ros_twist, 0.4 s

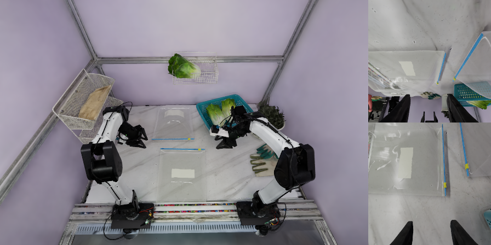R 286 -127 171, 1 61 -79, 100 -3 -1, 47. L 298 263 166, -3 -48 -87, 100 -4 -1, 47. Camera -162 52 874, 65 0 -76, -1 -100 -1

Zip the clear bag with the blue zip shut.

finished: true
